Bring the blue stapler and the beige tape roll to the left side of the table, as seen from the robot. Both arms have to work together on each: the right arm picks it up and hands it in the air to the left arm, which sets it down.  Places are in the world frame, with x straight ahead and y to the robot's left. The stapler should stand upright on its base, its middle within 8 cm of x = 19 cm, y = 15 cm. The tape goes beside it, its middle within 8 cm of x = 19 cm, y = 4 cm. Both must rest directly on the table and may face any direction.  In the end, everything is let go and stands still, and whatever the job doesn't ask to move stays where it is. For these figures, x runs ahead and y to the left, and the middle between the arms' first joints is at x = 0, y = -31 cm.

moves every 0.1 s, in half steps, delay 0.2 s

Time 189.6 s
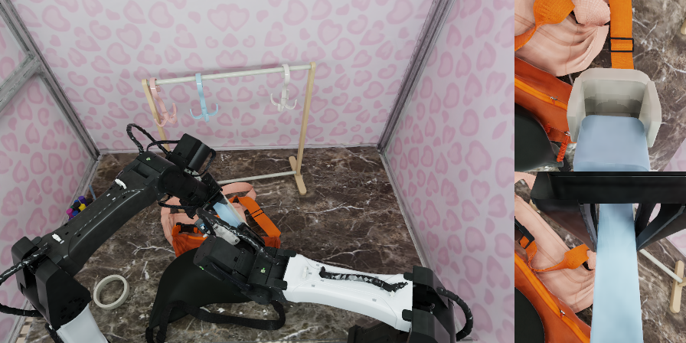C550 R485663338483556581571450550059 L475664357543588521573453549030

R514484466 L447490499
R526476457498502500508 L429494480503506503490
R540466458500502500508 L419492470507508506490
R559470472492510508505 L390496453510516521490
R570478487484514515500 L368502446513520534490
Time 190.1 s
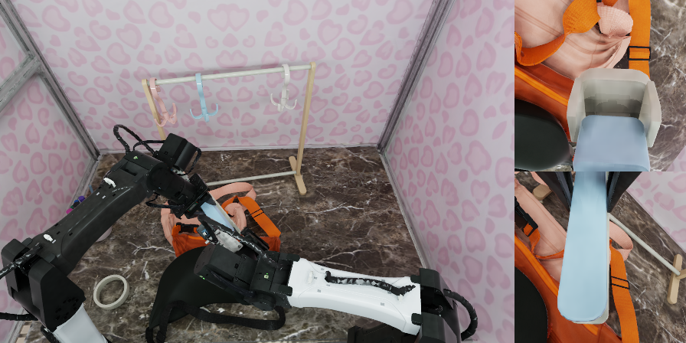C550 R490659332483557580570450550067 L461666356541589519573455551030

R582492502478518518500 L349512440510528545490
R586504509473518521500 L338522436507532553490
R586514511471514520500 L334530435498536555490
R582526508467510519500 L335536433492540556490
R577532505467506517500 L335542431482546551490
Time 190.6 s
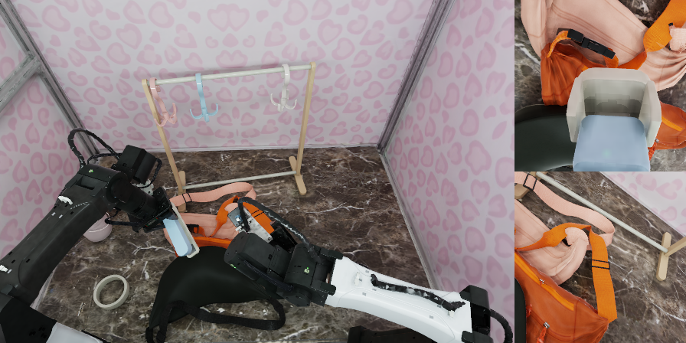C550 R505653334485561578582464544067 L436668348524595520586469542030

R567532503468502515500 L337546429477548548490
R551532499470498514500 L340552428469552540490
R539530498473494512500 L344556427464556535490
R524530495475492509500 L350560428459558526490
R514528493480490506500 L355568431453560518490
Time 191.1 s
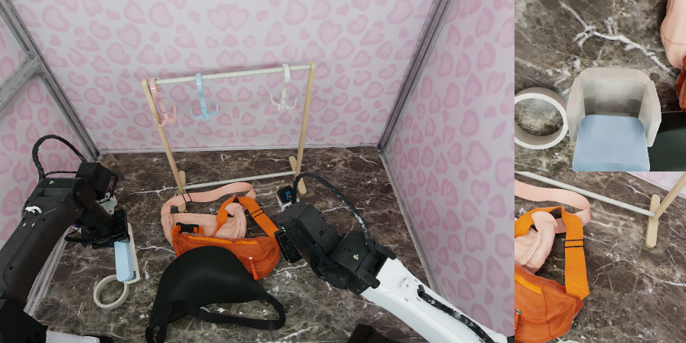C550 R523654338485569571591482537067 L404678338503600507596496526030

R504526491483488504500 L359576432447562507490
R502522492487490503500 L361580434447564500490
R498520491489492502500 L385586444456556494490
R494518490492492500500 L412592454467550493490
R492518492492492500500 L452584467477538495490
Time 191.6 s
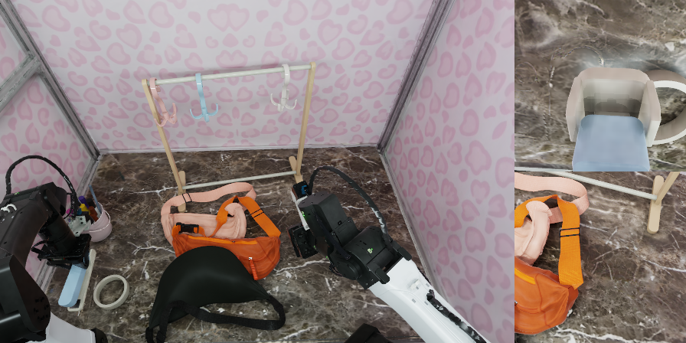C550 R527656339482573566592489538067 L374695327497598479600503499030

R493516494494492499500 L476574478486526497490
R493516494494494499500 L490554488490518500490
R495516495494494499500 L494542489492512500490
R495514495494496499500 L497530487492508500490
R497510497 L500524484490506500490
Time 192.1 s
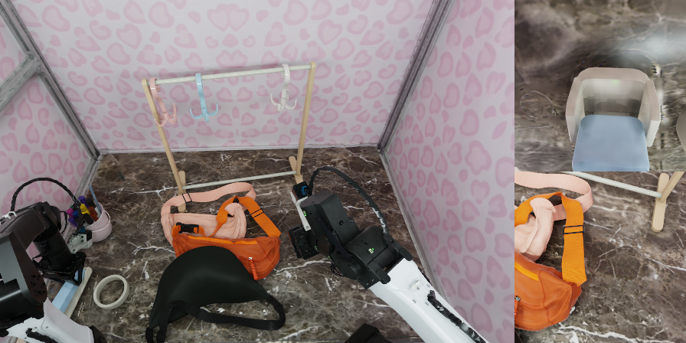C550 R526656338480574565591489540067 L370707326496597476599501487030

R498506500 L500514482488504499490
R498504502 L502510480488504497490
R500504502 L502508480488504497490
L504508480488504497490
L504508480489504495490
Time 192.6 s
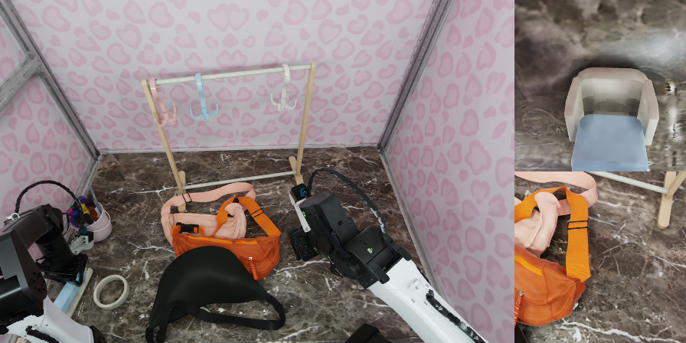C550 R526657338480575563590490541067 L369709326495597477599502486030

L504508480489504495490
L504506480489502495490
L506506483491502496490
L506506483491502496490
L506504483491502496490
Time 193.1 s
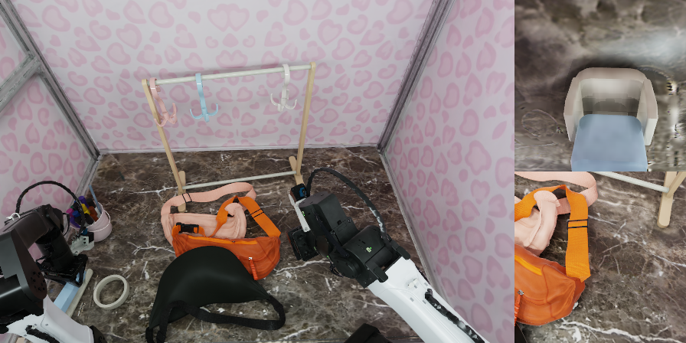C550 R526658338480575563590490541067 L369709326494597476599502485030

L505504485491500496490
L505504485493500496490
L505504485493500496490
L505504485492500498490
L505504485492500498490
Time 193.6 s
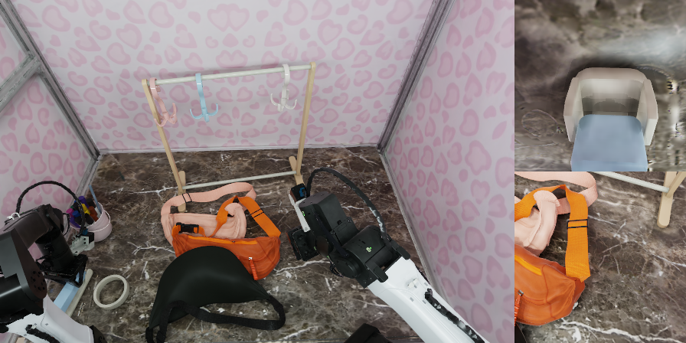C550 R526658338480575563590490541067 L369709326494597475599502484029

L505504485492500498490
L505504485493498496490
L505504485493498496490
L504502493496500499533
L500498500500500500533
L499494504503500503522
L495486515509500504500
L494486517509498504500
L494486517509498504500
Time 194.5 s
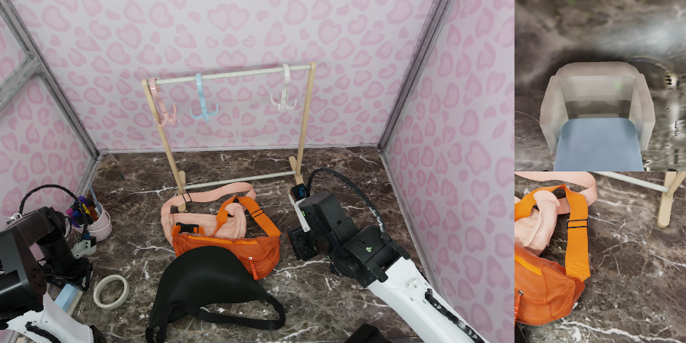C550 R526658338480575563590490541067 L370711324496596471599499484061

L498466518507498504505
L500446518505498503505
L509408516516498502505
L515378514529496498500
L526360502544496495500
L533354499555498494500
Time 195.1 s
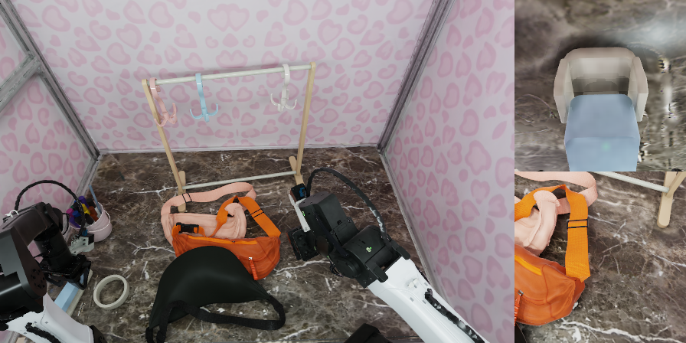C550 R526658338480575563590490541067 L370704324496596473599500484067

L531382497549498492500
L528410502539502490500
L520448511526502492500
L513468515520502494500
L508474518517502498500
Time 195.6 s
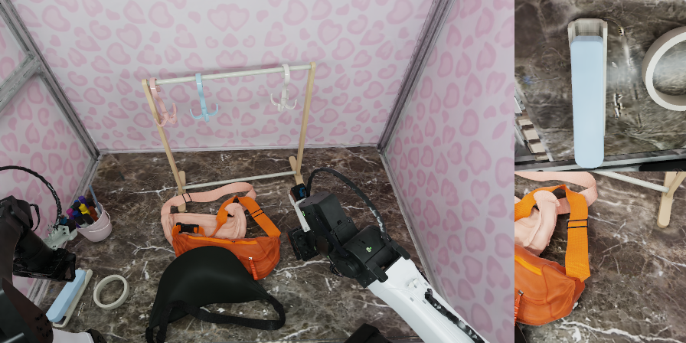C550 R526658338480575563590490541067 L373685321499600495599500486067

L504474519516500502500
L502476519516500502500
L502476519516500503500
L500478518516500503500
L499482514512500503500
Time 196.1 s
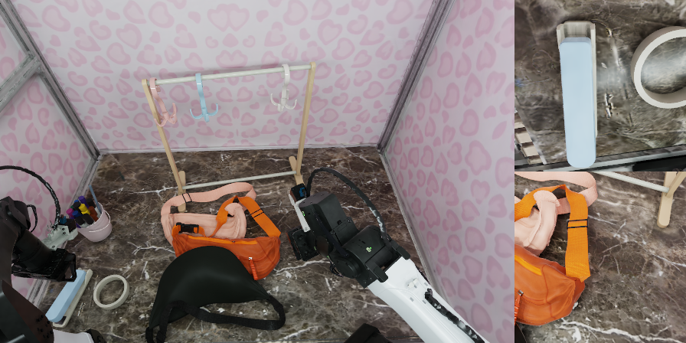C550 R526658338480575563590490541067 L375684322501600498599498485067

L497492512506500501500
L498500508
L497502503
L497504503
L498504502
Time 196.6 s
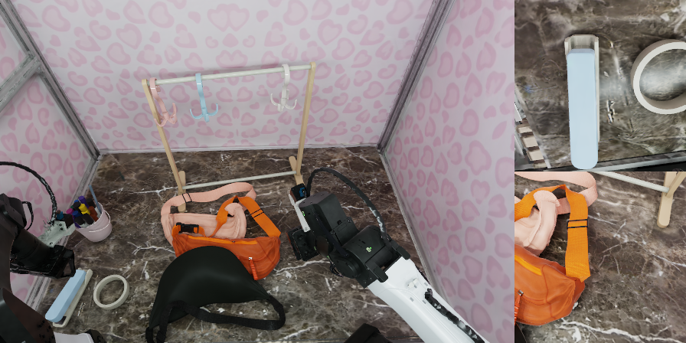C550 R526658338480575563590490541067 L375681323500600503599500485067

hold
hold
hold
hold
hold
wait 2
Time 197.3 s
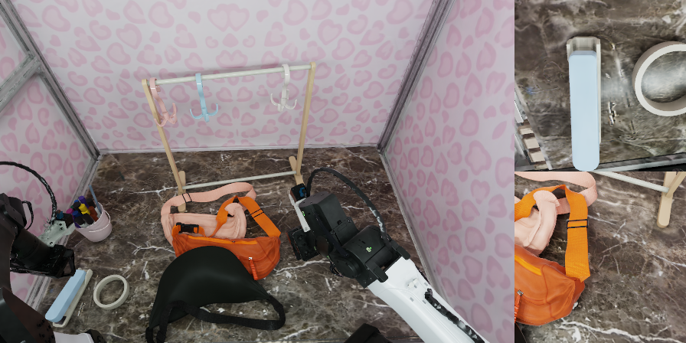C550 R526658338480575563590490541067 L374681324500600503599500485067

hold
hold
hold
hold
hold
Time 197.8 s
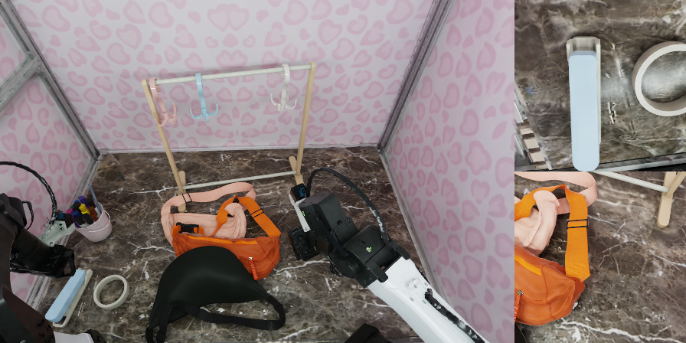C550 R526658338480575563590490541067 L374681324500600503599500485067

hold
hold
hold
hold
hold
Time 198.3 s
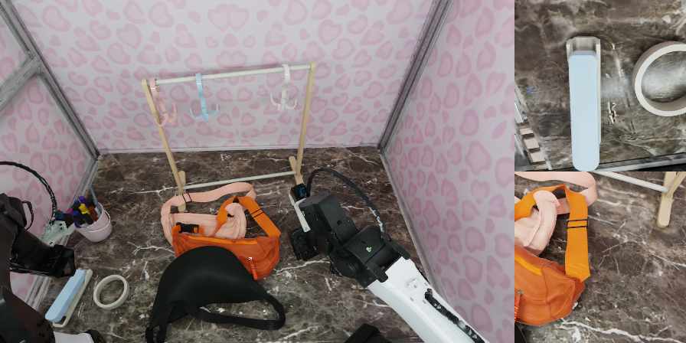C550 R526658338480575563590490541067 L374681324500600503599500485067

hold
hold
hold
hold
hold
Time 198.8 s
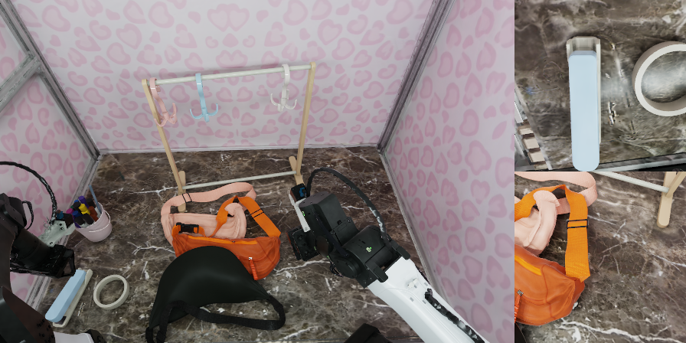C550 R526658338480575563590490541067 L374681324500600503599500485067

done
